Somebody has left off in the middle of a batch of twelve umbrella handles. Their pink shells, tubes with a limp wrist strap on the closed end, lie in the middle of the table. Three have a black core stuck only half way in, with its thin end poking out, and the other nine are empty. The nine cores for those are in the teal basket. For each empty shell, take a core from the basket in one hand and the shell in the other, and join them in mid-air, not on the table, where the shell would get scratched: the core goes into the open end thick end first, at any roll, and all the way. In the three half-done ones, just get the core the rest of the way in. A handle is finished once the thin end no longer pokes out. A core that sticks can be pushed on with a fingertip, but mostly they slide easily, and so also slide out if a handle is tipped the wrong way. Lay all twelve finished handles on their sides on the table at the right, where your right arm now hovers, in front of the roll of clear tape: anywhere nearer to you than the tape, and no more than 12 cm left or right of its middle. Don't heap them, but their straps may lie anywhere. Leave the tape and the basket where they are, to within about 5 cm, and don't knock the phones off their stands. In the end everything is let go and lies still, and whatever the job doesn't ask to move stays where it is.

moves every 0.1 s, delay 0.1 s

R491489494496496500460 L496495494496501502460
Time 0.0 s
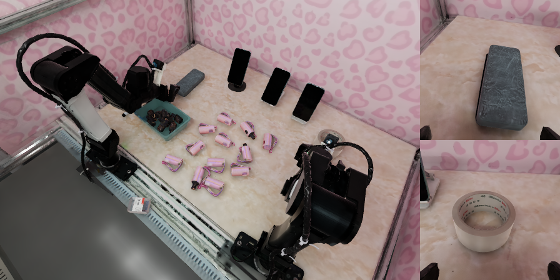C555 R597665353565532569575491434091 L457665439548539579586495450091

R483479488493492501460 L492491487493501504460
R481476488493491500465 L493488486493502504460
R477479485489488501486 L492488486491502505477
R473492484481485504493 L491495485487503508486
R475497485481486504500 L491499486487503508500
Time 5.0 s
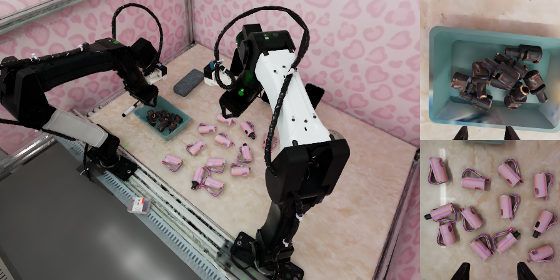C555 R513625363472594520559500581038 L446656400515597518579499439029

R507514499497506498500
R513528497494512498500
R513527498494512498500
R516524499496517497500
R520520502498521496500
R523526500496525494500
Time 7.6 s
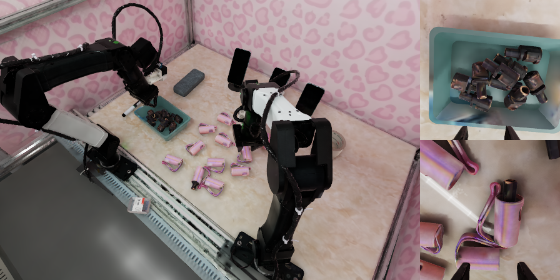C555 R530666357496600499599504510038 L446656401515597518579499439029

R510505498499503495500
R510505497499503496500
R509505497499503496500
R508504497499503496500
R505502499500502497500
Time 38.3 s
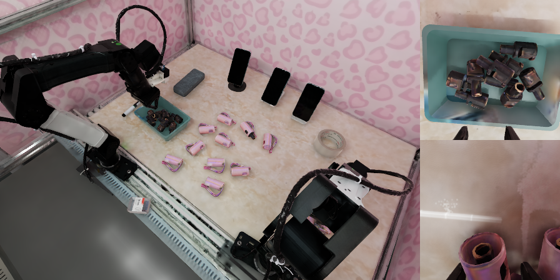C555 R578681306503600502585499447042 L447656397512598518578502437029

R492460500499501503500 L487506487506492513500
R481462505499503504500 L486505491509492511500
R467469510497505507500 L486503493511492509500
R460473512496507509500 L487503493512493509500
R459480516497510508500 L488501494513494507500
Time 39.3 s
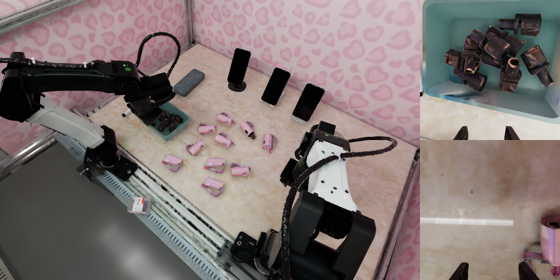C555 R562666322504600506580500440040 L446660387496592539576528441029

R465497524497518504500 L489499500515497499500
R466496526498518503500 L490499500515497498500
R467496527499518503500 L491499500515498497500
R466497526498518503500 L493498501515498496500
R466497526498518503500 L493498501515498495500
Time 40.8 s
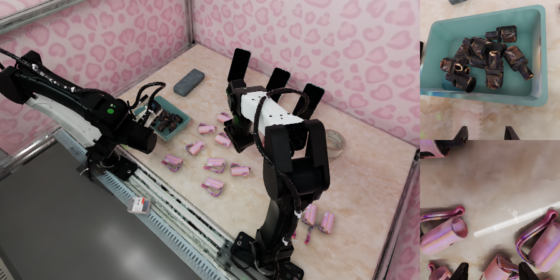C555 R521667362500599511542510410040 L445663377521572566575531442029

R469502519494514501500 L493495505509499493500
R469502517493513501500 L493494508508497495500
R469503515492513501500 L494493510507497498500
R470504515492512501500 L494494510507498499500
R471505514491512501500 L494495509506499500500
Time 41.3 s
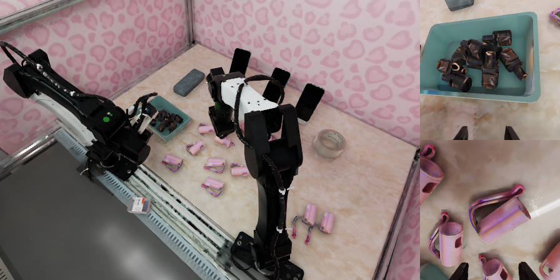C555 R508667377497599514528514405040 L445663375528567569577527443029

R473505511491511500500 L494495509506499501500
R481505502490508500500 L495496507505499501500
R484506496490506499500 L497497505504500501500
R488506494489505499500 L498498503
R487506495490504499500
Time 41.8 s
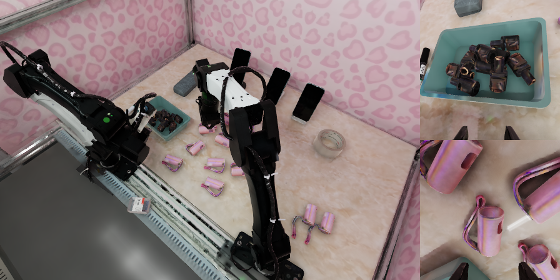C555 R497666388496599515517515403040 L443661377526563573578530445029

R488508494490503499500
R491509490490503498500
R493508488490502498500
R494508488490502498500
R495507488490501498500
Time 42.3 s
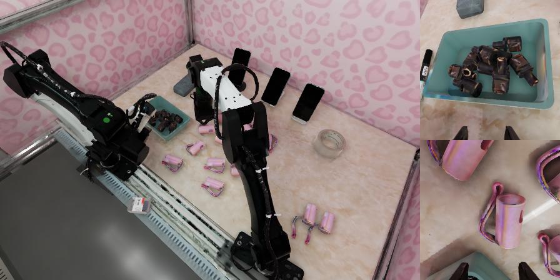C555 R493667392496599515513516402040 L443661378526563573578531445029

R495508488490501498500
R495509487490501498500
R497509484490500498500
R499509482490500498500
R500509481490500498500
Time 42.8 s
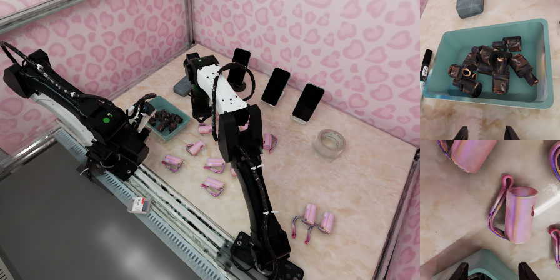C555 R491667394496599515511515402040 L443661377526563573578531445029

R500508483491500498500
R500508484492499498500
R500508484492499498500
R500508485492499499500
R500506488493499499500
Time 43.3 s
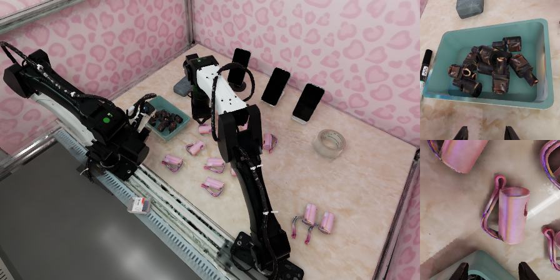C555 R491668392497599511512511401040 L443661377526563573578531445029

R500503492495500500500
R500500495
R500498497
R500498499
R500498500
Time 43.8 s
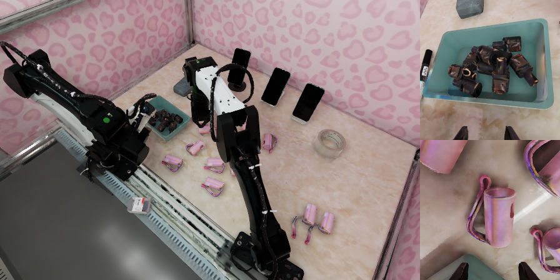C555 R491669390497600506512507401040 L443661377526563573578531445029

R500498501
R500498501
hold
R500498501
R500498501
R500498501
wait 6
R507505500499500499500 L502502504494497504500
R513512499496499498500 L504504508488494508500
R513519499495499497500 L506504510482494510500
R511526498494499497500 L511504507478499509500
R511531498493499497500 L514506504476505506500
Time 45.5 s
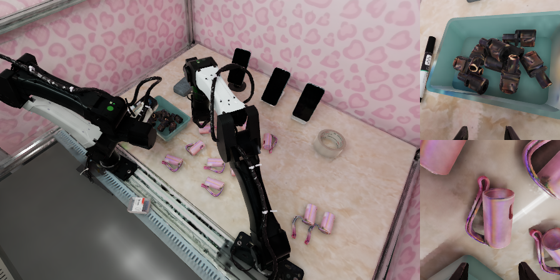C555 R491669390497600506512506401040 L442662381514573567582530451029

R509535497493499496500 L516507503474509504500
R508535497494499497500 L518506502475514497500
R507533498495499497500 L522504502477517492500
R506530499496499498500 L524503503482521485500
R505527501498499498500 L526502504487523481500
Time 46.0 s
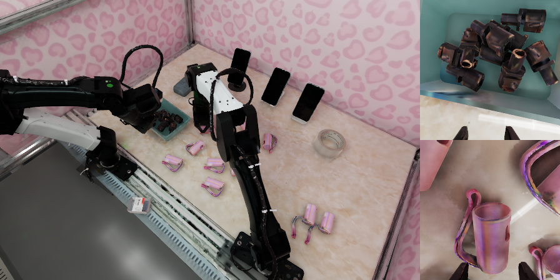C555 R492676389499600502511502401040 L443665385513591540580514442029

R506524500497499498500 L526502504495524478500
R506520499497499498500 L525504504501525477500
R506515500 L526503506508525478500
R506515500498499498500 L526500509513523478500
R506515499497499498500 L528497512518521479500
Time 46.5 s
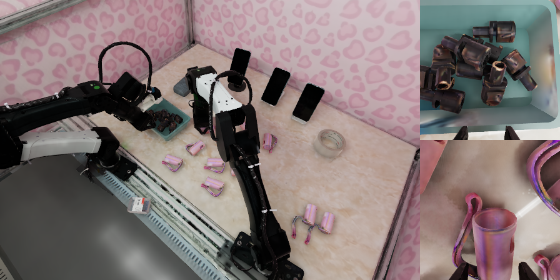C555 R492679389499600502511502401040 L446668387539586532569496428029

R506515499497499498500 L527496514520519481500
R506514498497499498500 L526496516517514485500
R505510498 L525495516513509489500
R504504499 L523493516509506491500
L520494515507503492500
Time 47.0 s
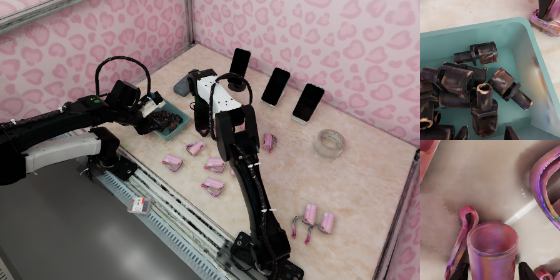C555 R494683389500600499512499401040 L451672390555576536557498418029

L516494512506503493500
L515495510505502493500
L514496509505502494500
L514498508504502495500
L514498508504502495500
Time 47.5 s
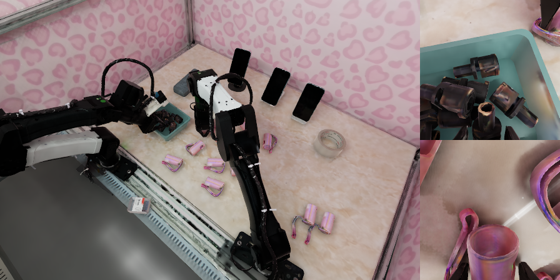C555 R494683389501600499513499401040 L454673393556574536555499417029

L512496508504501495500
L510494507504500494500
L508493506504500495500
L507494506504500495500
L506494506504500495500
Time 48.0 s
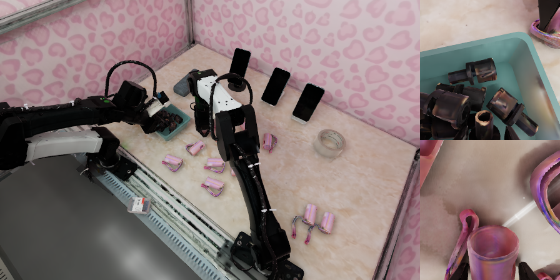C555 R494683389501600499513499401040 L456674393557574536554499416029

L506494506503500495500
L505494505503500496500
L505495503502500497500
L503497501
hold
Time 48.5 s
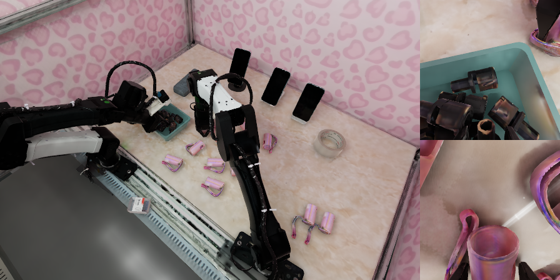C555 R494683389501600499513499401040 L457673395560571538554500416029

hold
hold
R499499500500500500460 L500501499499500500471
R500499500500500500460 L500501499499500500471
R499499500500500500470 L500501499499500500488
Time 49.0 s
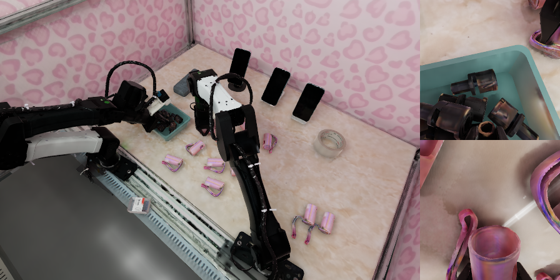C555 R494683389501600499513499401030 L458673395560570538554500416013

R500499500500500500470 L500500500500500500487
R500499500500500500470 L500500500500500500487
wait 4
R499484500501500501490 L496491498
R499469500503500501490 L492481495
R500459500506495504490 L495470491499500500490
R501455498508490506490 L500459491498500499490
R503455495512485508490 L514460491496499496490
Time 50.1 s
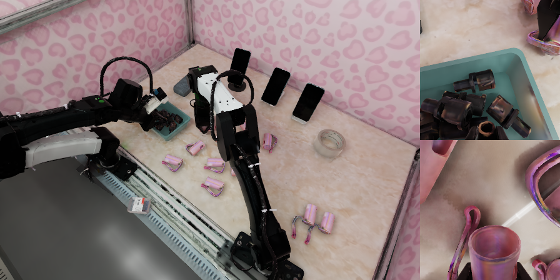C555 R494677388500600500515500401031 L457664393563567539554499416013

R503455498517483511490 L523470490493497495490
R500466503515487510490 L517484493493496497490
R498472507518486511490 L521486498493494494490
R497479506520484511490 L529480503494492490490
R497485502515486509490 L527478505496494490490
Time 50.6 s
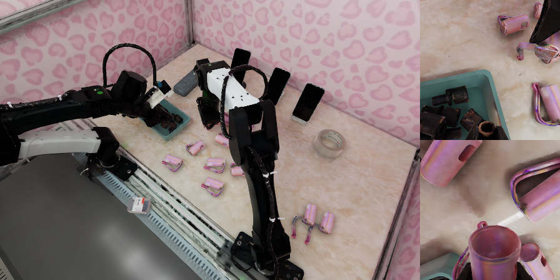C555 R499668383493599511530513406031 L465660388566568531553487416013

R497479505519485509490 L532473506496494487490
R497476509523484510490 L535470507496493484490
R501480501524482509490 L541468505494494482490
R502478502527481509490 L544465504493494481490
R501478507529480508490 L544464505492494480490
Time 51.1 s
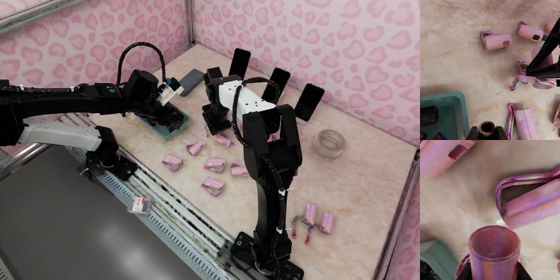C555 R503666377484596524544529415031 L477656387573564526554471421013

R500479508530480507490 L544465504491495481490
R499480509531480505490 L544465503491496480490
R499480508531479504490 L544464501490498480490
R499479508532480503490 L544465499489499481490
R500477509532480502490 L544465499488500481490
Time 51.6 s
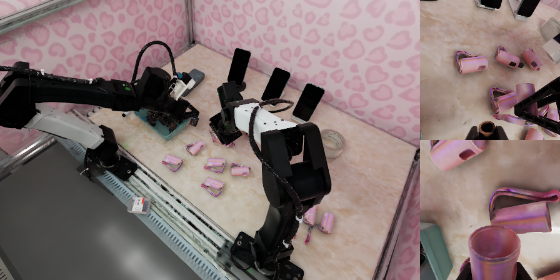C555 R507667373477589540557546432031 L490652387580556522552454428013

R500476508533481501490 L546464498488500482490
R500475508533481500490 L545465497487501482490
R500474507534481499490 L546465496487502483490
R500473507534481498490 L547466496487502483490
R500473506535482497490 L550469495487502484490
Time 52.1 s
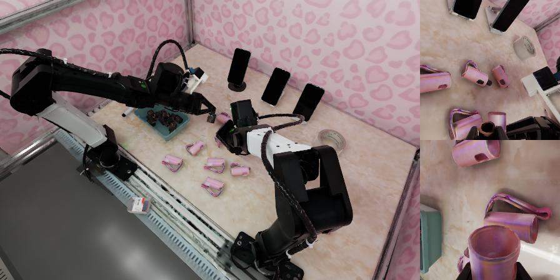C555 R512668369470576558570559460031 L506646386588546512543432440013

R500472505535482496490 L552472493486503484490
R500471504535483495490 L549484492488502486490
R500470505534484495490 L543493492491502488490
R498469507530486496490 L533495493494501490490
R499469506530487495490 L522489497497501491490
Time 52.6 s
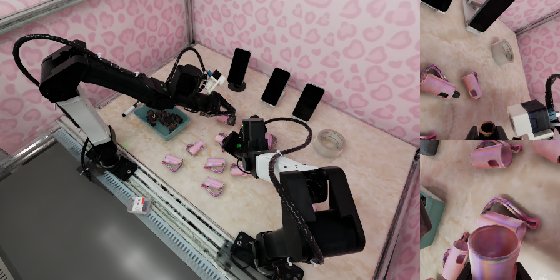C555 R516668366466564569578560484031 L520647382592539503536421451013

R501470502532486494490 L515480501500500492490
R504473499533486492490 L512478502502500492490
R504474499532487492490 L510481502502500494490
R500471503530488493490 L509485502502500495490
R494469509528489494490 L508487501502500496490
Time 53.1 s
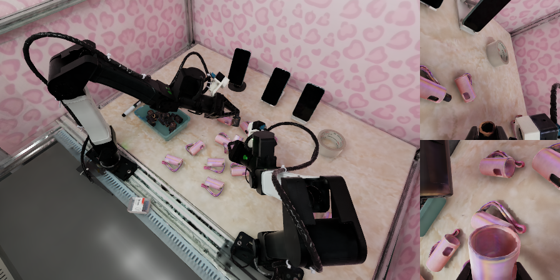C555 R520669363464551578584554504031 L523647382593536502532418453013

R490471513525490495490 L507489501502500496490
R488476514522491496490 L504495500
R488481512520492496490
R489482511519492496490
R490481509518493497490
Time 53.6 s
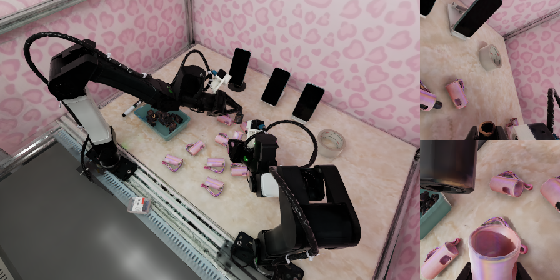C555 R520667367462541583587546517031 L525643382595532502529417451013

R490479506516493498490
R490478504514494499490
R490479502512494500490
R490482500510494500490
R491484500509495501490
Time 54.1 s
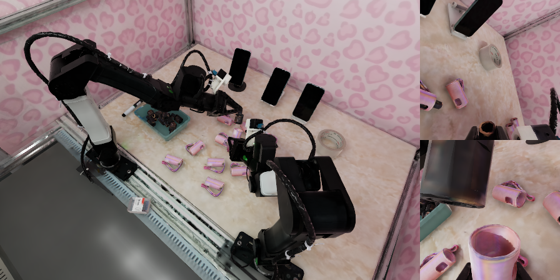C555 R520666369462536585588542521031 L525643382595532502529417451013

R490484499509495501490
R492485500508495501490
R494487500506496500490
R497490501505498500490
R499493501503500500490
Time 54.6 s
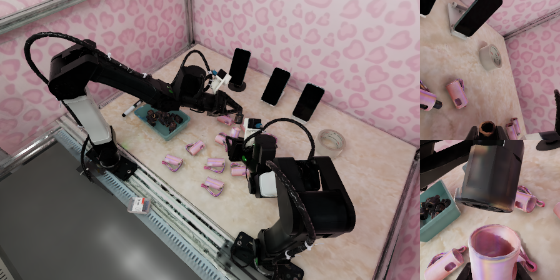C555 R518664368458532585587541527031 L525643382595532502529417451013

R500495501
R500497501
R501499500
hold
hold
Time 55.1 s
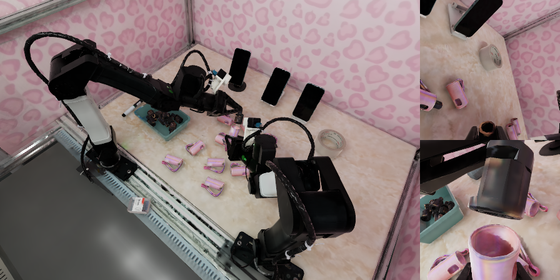C555 R517662369457530585587541529031 L525643382595532502529418451013

hold
hold
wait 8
L497502495500498499490
L494504491500496498490
L492509490500496498490
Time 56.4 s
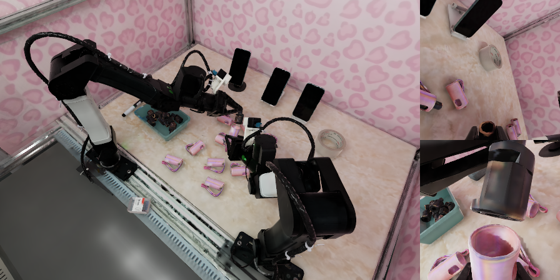C555 R517662369458530586587540529031 L525644381595532503529418451013

L491510494499496498490
L493507501499496498490
R500497502 L493508502498498498490
R500497502 L494508504
R500497502 L494510505
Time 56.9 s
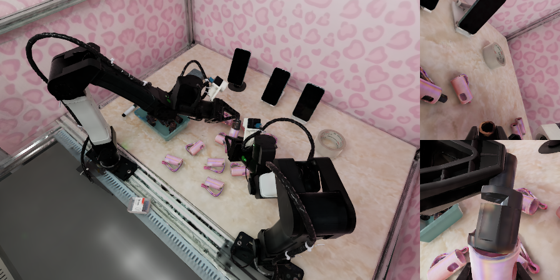C555 R517663368458531585587541529031 L523648379595530506529418450013

R500497502 L495511505500500500490
R500497502 L495512505503501501490
R500497502 L496508502510503502490
R500497502 L495507501516505503490
R500496502 L496506499520506504490
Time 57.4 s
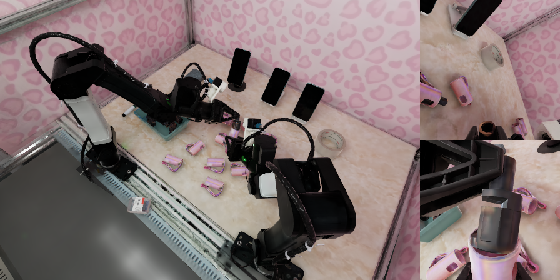C555 R518663368458531585587541528031 L523648379596528505526420445013

R500497502 L496505497524507504490
R500496502 L496505495526507504490
R500496502 L496505495527506504490
R500496502 L495506494524505505490
R500496502 L495506494521504504490
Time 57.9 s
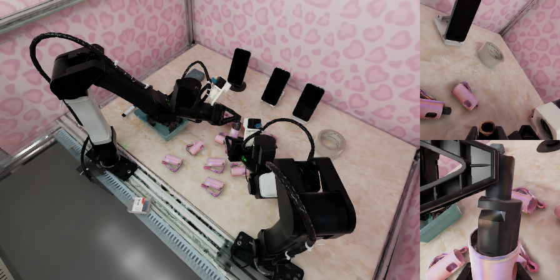C555 R518663368459532585587541527031 L524647376596526503519441421013

R500496502 L494506494518504504490
R499496502 L494506496513502504490
R499496501 L494507495510501504490
R499497500 L493507493507501504490
R498498500 L493508493505501504490
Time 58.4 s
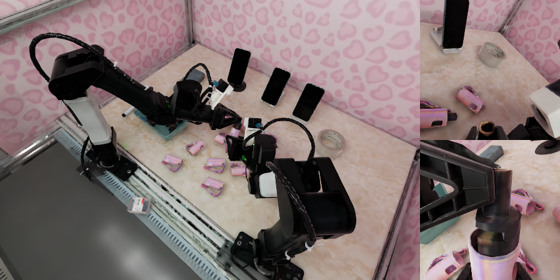C555 R518663369459531586587541527031 L524647375596526504516455412013

R498498500 L493507495503501503490
L494506496501501503490
L494506497500501503490
L494506497499501503490
L494506497499501503490
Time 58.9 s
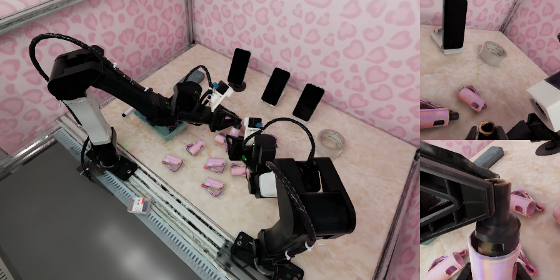C555 R518662369459530586587541527031 L524647374596527505516459410013

L495506497
L497505498
R501502499 L498504499
R501503499 L499502500
R501503499
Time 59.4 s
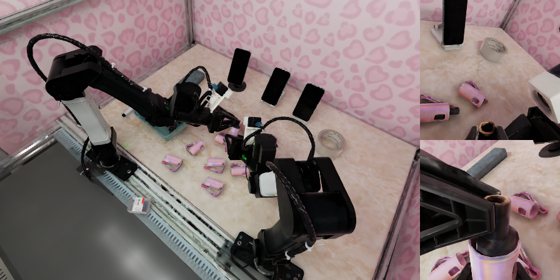C555 R517662369457529586587541529031 L523648373596529504516459410013

R501503499
R501503499
R501503499
R501503499
R501503499
R501503499
R501503499
R501503499
R501502499
R501502499
R500503498
R500503498
R500502498
R500502499
R500502499
R500502499 L499498501500499500516
R500502499 L499497501500499500516
L490487504500500500514
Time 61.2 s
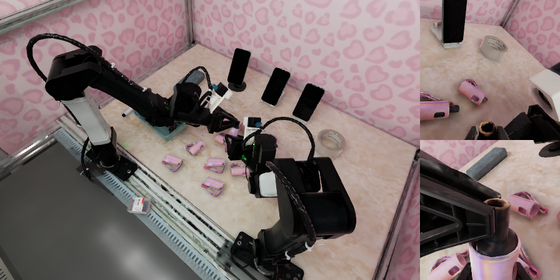C555 R517662369457530586587541529031 L523649373595530504517459410021

L482476507
R507499487498501500490 L471473509501498502500
R514499473497503499490 L463478511501495506500
R515499473496503499490 L469493507501496508500
R521502472491506497490 L469508508500495514500
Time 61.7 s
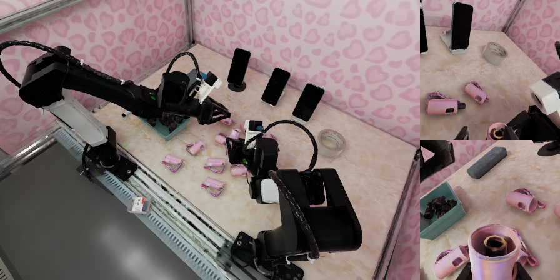C555 R519660364459529586587540528031 L514639375595530507519459411028

R525509471484509495490 L468517512500493518500
R523515472482509495490 L472516512500493516500
R526520469477511495490 L470510514501492516500
R529529467471513494490 L469509515501492517500
R533524464469515494490 L466507517501491518500
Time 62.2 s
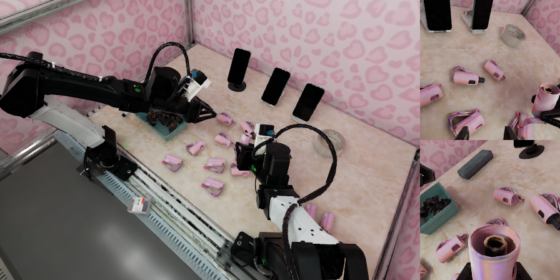C555 R527657353470541586592537514031 L500644378586549514535463414028

R534514465470516493490 L465503517501490518500
R534514464469516494490 L466502516500490519500
R533517461467516494490 L465504516499490520500
R532517459467515495490 L465505516498490520500
R531513458468514495490 L463505515498491521500
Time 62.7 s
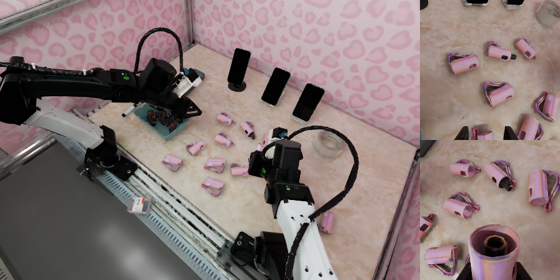C555 R538657344488563577595531490031 L489646383573566521551470419028

R531510458468513496490 L463504514497492520500
R530508457468512497490 L463503514496492520500
R530508455468512498490 L463505513495492520500
R530507452469511499490 L464506512494493521500
R530506451472510499490 L466507511494494520500
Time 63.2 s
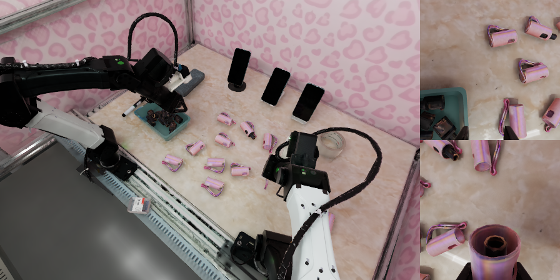C555 R550658333503584554592519466031 L475648388552582524566479427028

R530505451476509498490 L469505510494495518500
R526504454480507498490 L472504508495496515500
R521515459480505500490 L473503508495496514500
R517525465479504503490 L473502508494496514500
R513530471479503504490 L475501508494497513500
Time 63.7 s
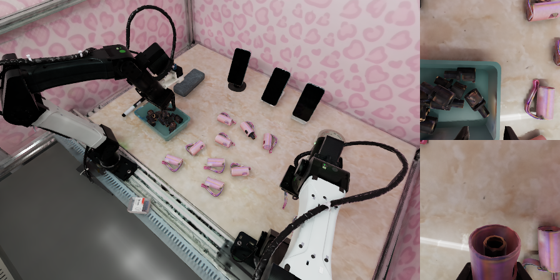C555 R564661318512594531586505450031 L463651392532593519575488435028

R506540476479502507490 L470502510493497514500
R501544482481501508490 L465503510491496515500
R499537488486501507490 L462505511489496516500
R500527492489501505490 L465506508489498515500
R500518494492502504490 L470506505490499512500
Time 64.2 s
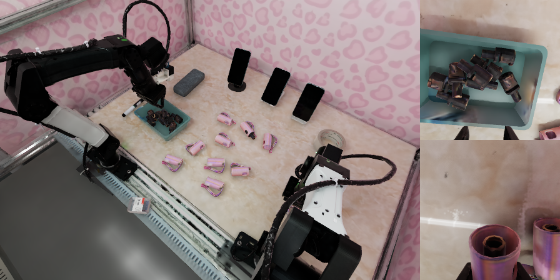C555 R565675313505599511586501449031 L452654397515598512582495443028

R499513494493502503490 L479508502491501509500
R497512492493502504490 L486509501493501507500
R496510490493502504490 L491509501494501506500
R496509489493502504490 L493509501495500505500
R495508488493502504490 L492509500495500505500
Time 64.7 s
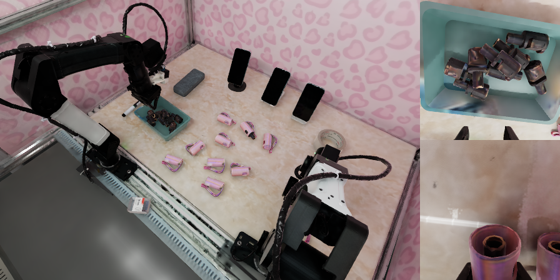C555 R567679315504600508586501449031 L445658399505600503583498445028

R495508488493502504490 L492509500496500505500
R494508487493502504490 L492510500496500505500
R494508488493502504490 L492511500496499505500
R494507487493502504490 L493510501496499504500
R495506487493502504490 L494507501497500504500
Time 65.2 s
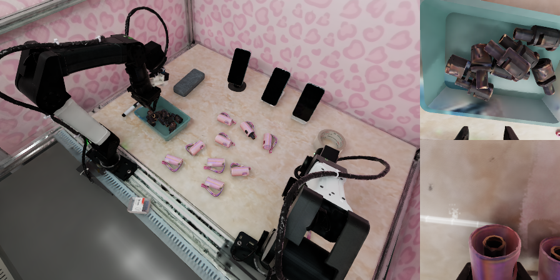C555 R567681315504600507586500449031 L443661399502600500584498445028

R495505487493502504490 L496504501498500503500
R494505488493502504490 L496503500
R494505488493502504490 L496503500
R494504488494502504490 L496503500
R495503488494502504490 L497502500
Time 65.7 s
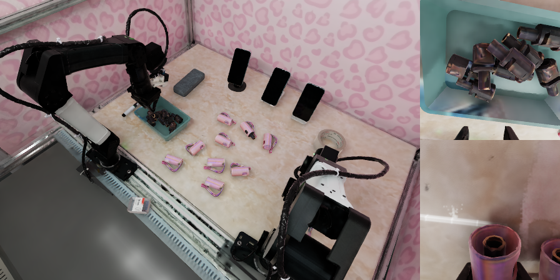C555 R567682314503600505586500449031 L443661399501600499584499445028

R495501491496501503490 L497501500
R497501493497501502490 L498500499
R498500496
hold
hold
